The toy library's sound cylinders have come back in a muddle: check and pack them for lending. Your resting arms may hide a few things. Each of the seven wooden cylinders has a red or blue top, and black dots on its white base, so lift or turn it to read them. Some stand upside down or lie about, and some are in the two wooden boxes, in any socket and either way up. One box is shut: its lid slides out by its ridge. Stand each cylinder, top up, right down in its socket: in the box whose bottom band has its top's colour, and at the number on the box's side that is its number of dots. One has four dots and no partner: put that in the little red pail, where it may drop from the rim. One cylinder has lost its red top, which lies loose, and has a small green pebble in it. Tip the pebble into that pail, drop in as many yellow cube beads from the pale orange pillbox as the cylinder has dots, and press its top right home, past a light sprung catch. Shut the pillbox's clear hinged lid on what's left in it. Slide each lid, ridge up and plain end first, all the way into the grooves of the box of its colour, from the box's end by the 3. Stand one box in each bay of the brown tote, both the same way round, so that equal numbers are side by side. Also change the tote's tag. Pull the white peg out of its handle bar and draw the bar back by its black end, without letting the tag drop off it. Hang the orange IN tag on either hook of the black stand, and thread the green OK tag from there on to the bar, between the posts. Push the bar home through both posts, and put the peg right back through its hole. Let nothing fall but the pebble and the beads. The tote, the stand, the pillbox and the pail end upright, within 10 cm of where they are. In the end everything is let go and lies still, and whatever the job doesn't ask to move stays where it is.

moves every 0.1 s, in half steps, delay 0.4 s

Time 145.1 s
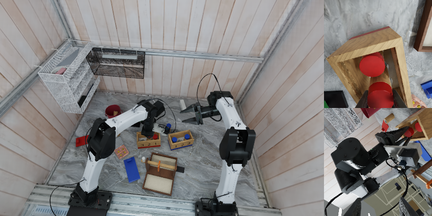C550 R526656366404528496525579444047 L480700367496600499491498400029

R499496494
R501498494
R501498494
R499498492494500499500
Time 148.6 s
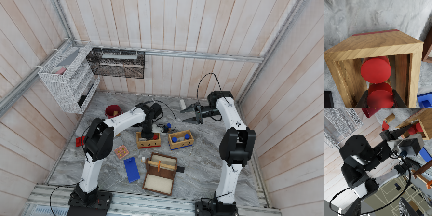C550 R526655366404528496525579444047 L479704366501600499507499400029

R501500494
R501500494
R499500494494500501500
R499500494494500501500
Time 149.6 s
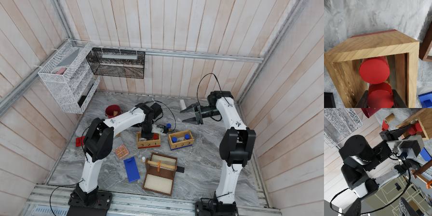C550 R526656365404528496525579444047 L479704366501600500505500400029

R499498494
R499498494
R499498494
R500498496
R500496496
R500496496
R500496496
R502496496
R502496496 L496506502502484496490
R500496496 L494510503503468492490
R500496496 L494514503503470488490
R500496496 L494512505502478482490
R502498496 L497510506500488486490
R499498494 L499506506499492492490
R501498494 L501506506498496496514
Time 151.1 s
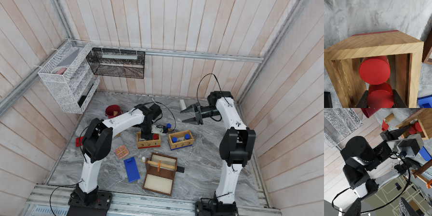C550 R526656365404527496525579444047 L478705365504600502513501401029

R501498494 L498506502498496498508
R501498494 L498506502
R499498494 L498508500
R499500494494500499500 L498508500
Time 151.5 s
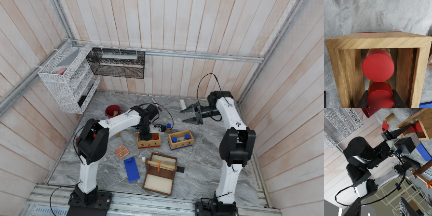C550 R526656365404527496525579444047 L478706365509600503517501401032

R499500494494500499500 L496508500
R501500494494500499500 L496506500
R501500494494500499500 L496506500
R499536508517486470500 L491486495496500504500
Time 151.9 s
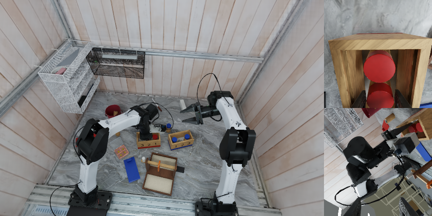C550 R526656366404527496525579445047 L478706366510599503518501402037

R497574523542472441500 L487466489495500507500
R492600535556462423500 L494444497498500504500
R489624546559460415500 L500426504502500500500
R493634561563460414500 L505438506
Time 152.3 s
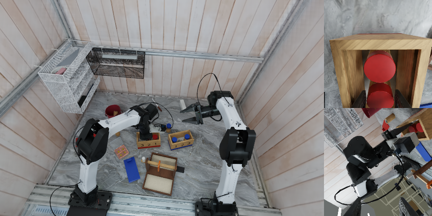C550 R526655366404529496526580446047 L478706366511599502519500402037

R499630581571460415500 L500458500
R500622603583460416500 L451450479504486504491
R496616623591458419500 L408432468506472503491
R489612634594458421500 L366440453509458505495
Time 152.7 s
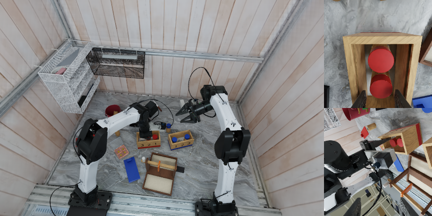C550 R523664367422561488562574474047 L479699367511599502519500402037

R484612639594458423500 L350462453509452507500
R474618626584460428500 L351512450503450512500
R465618617577462435500 L360544458500450514500
R472584610563476457500 L372576456492452517500
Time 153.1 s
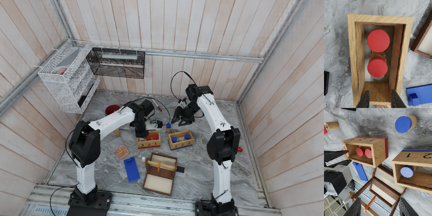C550 R521675371453588492587548510047 L467693362511599504530501405028

R482552607554488478500 L382590453486456518500
R490524604545498493500 L426562472492472515500
R495516597540504497500 L465528494501486510500
R490516588536504502500 L494498515509498505500
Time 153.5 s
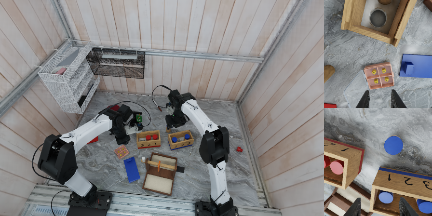C550 R517689374484599503591513540047 L442698350503600502556500417028

R487516584534504502500 L500494514508500503500
R483514578531504505500 L497494506504502504500
R482508571529502507500 L498494502503502506500
R477498561527502509500 L496494500
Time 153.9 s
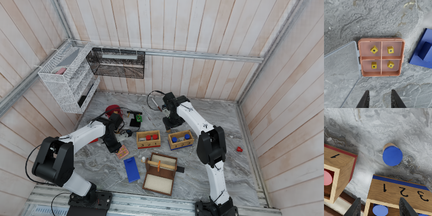C550 R517690377489599509590506543047 L433706345499600498566499425028

R476488553525500511500 L498494500
R477484545521500512500 L498494500
R480486536517500510500 L500496500
R483488528513500509500 L502496500
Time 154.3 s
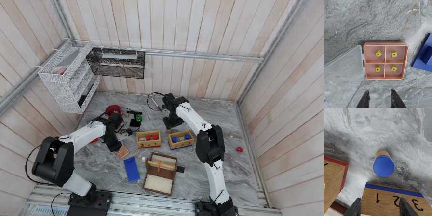C550 R518693381492599513591502542047 L433706346498600499566500425028

R488490519509500507500 L502496502
R491492513507500505500 L502496502
R495494507 L502498504
R496496502
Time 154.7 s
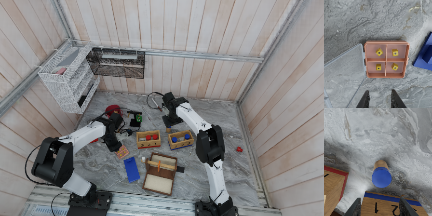C550 R516693385489597519591502542047 L432706346497600499566501425028

R500496498
R502498496
R502498496
R502498496
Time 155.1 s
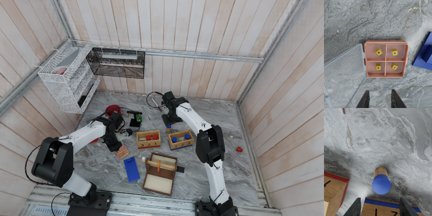C550 R515692387488597523591502542047 L432706346497600499566501425028

R500496496
R500496498
R500496498
R500496498
R500496498
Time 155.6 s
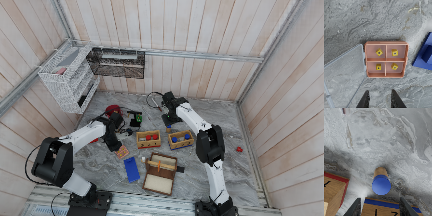C550 R515692387488597522591502542047 L432705346497600499566501425028

R500496498
R500510500
R500524502
R500532504
R499528510
R497524512
R495514513
R493514513
R493514513
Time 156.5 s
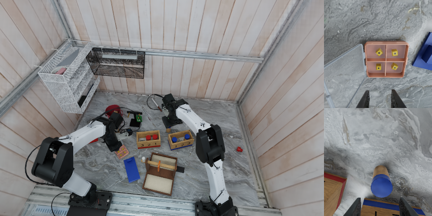C550 R516697386489597520591502542048 L432705346497600499566501425028

R493518513
R495526511
R495530509
R497530506
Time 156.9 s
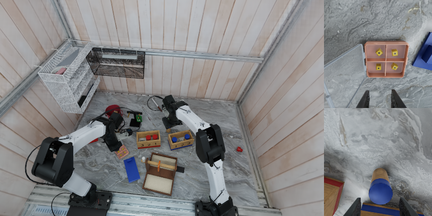C550 R516698387488597522591502542048 L432706346497600499566501425028

R496528504
R496526504
R498526502
R498526502
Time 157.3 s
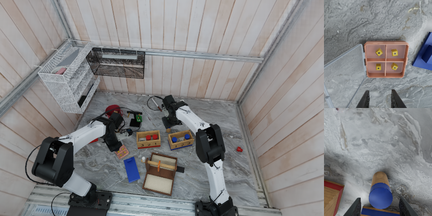C550 R516699388487596524591502542048 L432706346497600499566501425028

R498528502
R498526502
R500520500
R500508500
hold
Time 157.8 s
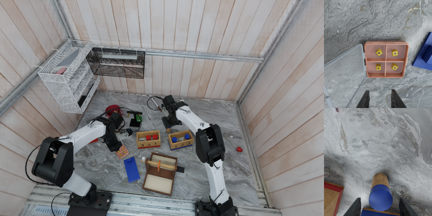C550 R515700388487596524591502542048 L432706346497600499566501425028

hold
hold
R500498500500500500472 L506504499500530500487
R500498500500500500472 L514508500500560502487
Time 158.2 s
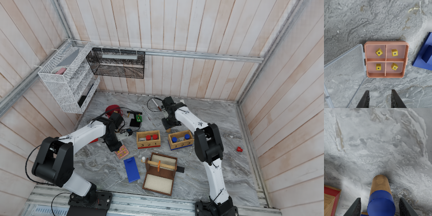C550 R515703388488597522591502542048 L432706346497600499566501425028

R500498500500500500485 L520512500500586502493
R500498500500500500492 L520514498500600502500
R500472500500500500492 L518514500500606500500
R500448498500502500492 L518514498500608500500
R500448498 L518516496498610500500
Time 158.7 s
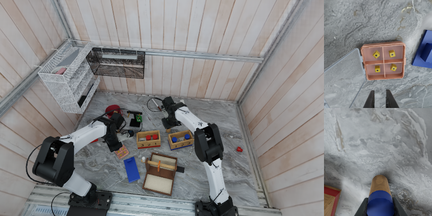C550 R515703388487597522591502542029 L434707347497600500550501413015

R500462498 L519516494498612500500
R501480494 L517518494498612500500
R501482494 L519518492498612500500
R500482498 L517518492498610500500
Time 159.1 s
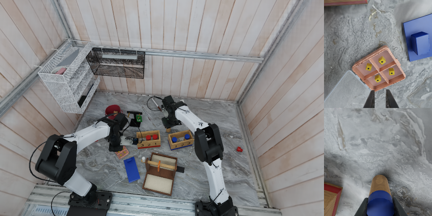C550 R515699389487597523591502542029 L438708350497600502502502400015

R500480500 L517520490498608500500
R498480502 L509530489496578500500
R498480502 L505538487496550500500
R498482504 L498536484494526501500
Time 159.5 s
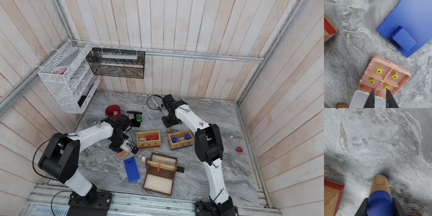C550 R515699388488597521591502542029 L443710351498600504452503413015

R498486502 L496526482494516501500
R498488502 L496514484494510501500
R498488502 L496512482494506501500
R500490502 L494512481494506501500
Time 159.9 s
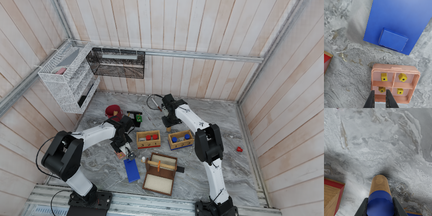C550 R516698388488597521591502542029 L446713352499600505428503431015

R500492502 L494512481492504501500
R500496502 L494510483494504501500
L496504486
L499504488
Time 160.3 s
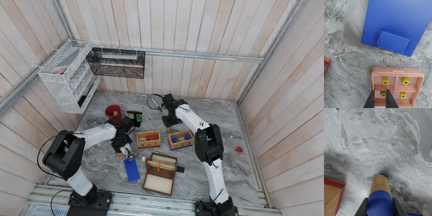C550 R515697388488597521591502542029 L447714353499600506426504433015

L501500494
L502498498
L502498498
hold
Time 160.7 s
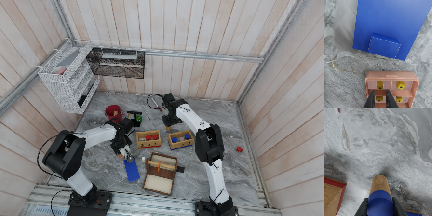C550 R515696388488597522591502542029 L446715351498600504425501434015

hold
hold
L498500502
L498504504
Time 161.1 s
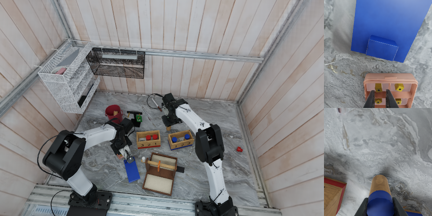C550 R515696388488597522591502542029 L446715350499600504425501434015

L498508504
L500514504
L500518504
L500522504
L501518506
L501516506
L501516506
L501516506
